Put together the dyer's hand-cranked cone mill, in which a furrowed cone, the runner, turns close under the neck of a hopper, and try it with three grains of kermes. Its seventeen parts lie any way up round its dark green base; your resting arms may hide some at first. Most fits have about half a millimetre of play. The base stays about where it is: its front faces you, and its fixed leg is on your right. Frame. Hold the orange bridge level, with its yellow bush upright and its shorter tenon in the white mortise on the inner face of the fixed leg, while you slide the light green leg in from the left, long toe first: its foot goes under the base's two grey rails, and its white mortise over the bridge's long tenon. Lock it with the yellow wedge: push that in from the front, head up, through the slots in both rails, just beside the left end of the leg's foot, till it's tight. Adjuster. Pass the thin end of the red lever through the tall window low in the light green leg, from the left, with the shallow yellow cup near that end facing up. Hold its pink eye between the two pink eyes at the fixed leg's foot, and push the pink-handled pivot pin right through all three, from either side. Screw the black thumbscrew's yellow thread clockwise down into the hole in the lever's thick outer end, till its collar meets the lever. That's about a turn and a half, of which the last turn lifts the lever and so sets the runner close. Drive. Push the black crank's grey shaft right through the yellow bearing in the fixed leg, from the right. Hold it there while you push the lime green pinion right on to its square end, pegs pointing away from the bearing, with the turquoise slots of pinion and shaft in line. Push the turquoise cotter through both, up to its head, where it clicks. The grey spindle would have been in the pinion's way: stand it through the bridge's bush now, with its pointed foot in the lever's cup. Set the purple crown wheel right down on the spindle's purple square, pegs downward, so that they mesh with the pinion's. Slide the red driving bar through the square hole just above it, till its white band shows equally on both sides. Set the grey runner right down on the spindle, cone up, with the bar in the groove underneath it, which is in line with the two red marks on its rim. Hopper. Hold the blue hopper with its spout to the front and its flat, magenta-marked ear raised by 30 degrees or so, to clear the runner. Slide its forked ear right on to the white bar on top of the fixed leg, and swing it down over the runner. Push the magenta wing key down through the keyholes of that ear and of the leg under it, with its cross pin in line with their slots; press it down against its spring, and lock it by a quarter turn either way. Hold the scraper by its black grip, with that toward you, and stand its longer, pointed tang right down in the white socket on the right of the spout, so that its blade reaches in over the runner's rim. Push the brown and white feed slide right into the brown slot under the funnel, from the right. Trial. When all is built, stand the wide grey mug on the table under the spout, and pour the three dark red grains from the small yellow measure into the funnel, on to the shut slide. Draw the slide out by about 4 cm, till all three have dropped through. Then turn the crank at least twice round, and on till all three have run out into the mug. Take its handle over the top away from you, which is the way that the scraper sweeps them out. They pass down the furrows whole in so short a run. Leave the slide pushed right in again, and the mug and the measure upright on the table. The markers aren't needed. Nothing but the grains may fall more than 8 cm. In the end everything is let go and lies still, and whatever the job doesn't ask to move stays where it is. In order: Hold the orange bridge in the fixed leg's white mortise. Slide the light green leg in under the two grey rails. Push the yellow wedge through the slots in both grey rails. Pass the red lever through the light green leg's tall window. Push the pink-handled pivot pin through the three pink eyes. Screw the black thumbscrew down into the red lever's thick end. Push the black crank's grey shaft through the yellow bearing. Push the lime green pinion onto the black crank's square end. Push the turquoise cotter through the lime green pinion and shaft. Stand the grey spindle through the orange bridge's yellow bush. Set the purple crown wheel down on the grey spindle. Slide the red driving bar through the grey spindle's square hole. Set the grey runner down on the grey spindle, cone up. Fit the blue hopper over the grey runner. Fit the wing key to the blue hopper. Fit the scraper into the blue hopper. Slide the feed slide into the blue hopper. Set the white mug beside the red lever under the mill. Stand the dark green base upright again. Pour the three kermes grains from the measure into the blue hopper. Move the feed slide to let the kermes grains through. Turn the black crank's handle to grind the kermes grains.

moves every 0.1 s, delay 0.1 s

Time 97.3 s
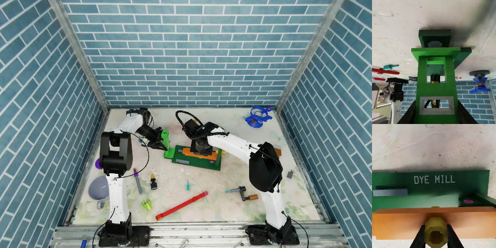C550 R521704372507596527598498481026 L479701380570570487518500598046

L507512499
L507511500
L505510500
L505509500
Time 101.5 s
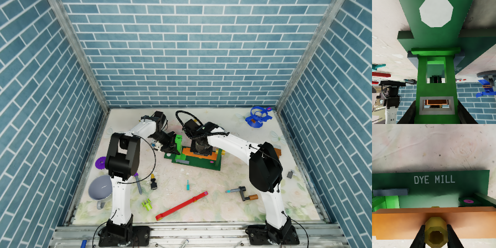C550 R521704372507596527598498481026 L494705377569571488518499598046

L502500499
L502500499
L502500499
hold
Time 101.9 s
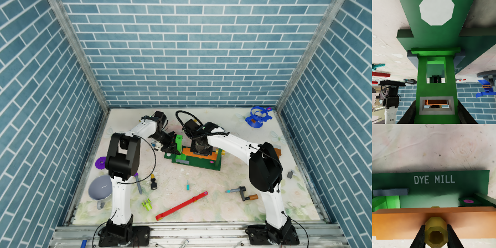C550 R521704372507596527598498481026 L495705376569571489518499598046

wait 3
L503500499
L506500499
L507500499
L508500498
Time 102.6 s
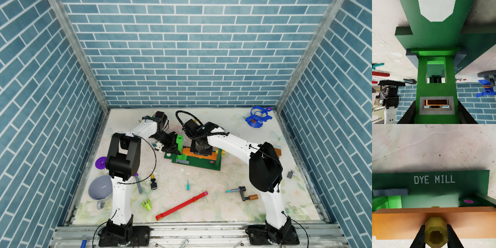C550 R521704372507596527598498481026 L496705376569571488518499598046

L508500498500499500500
L508500499
L508500499
L510500498
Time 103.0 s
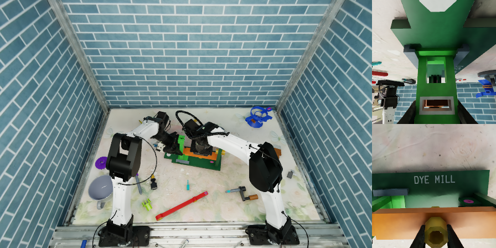C550 R521704372507596527598498481026 L498705376569571489517499599046

L511500498
L513500498
L516500497
L518500497
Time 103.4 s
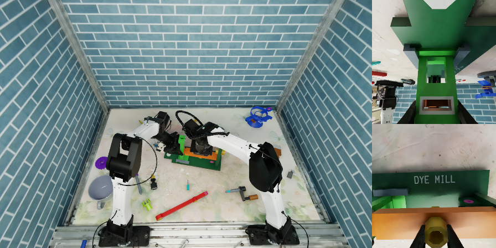C550 R521704372507596527598498481026 L498705376568572490516499599046

L518500497
L518500497500502497500
L500500500500500500500
hold
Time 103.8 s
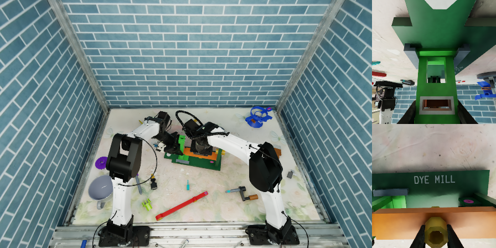C550 R521704372507596527598498481026 L498705376567573490515499599046

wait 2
L503499500
L504499499500501499500
L506497499500501497500
L509496498500502496500
L509495497500502496500
L510495497500502495500
L511494497500502495500
L511494497500502495500
L511494497500502495500
L511494497500502495500
L511494497500502495500
L511494497499502495500
L511494497499502495500
L511494497500502495500
L511494497500502495500
L513495497500502495500
L514496497500502496500
L516497497500502497500
L518497497500502497500
L520498497500502498500
L500500500500500500500
hold
L500500500
hold
L500500500500500500527
L500500500500500500527
L499501501500500501516
L495505502
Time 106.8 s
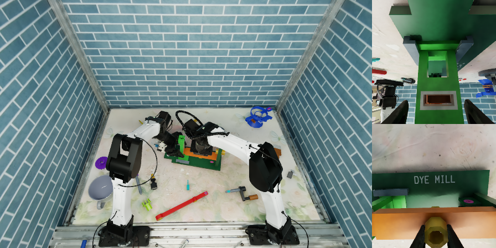C550 R521704372507596527598498481026 L500704375569572490516499599072

L494506503
L494506503
L495506502
L497506501
L497505501
L497505501
L498505501
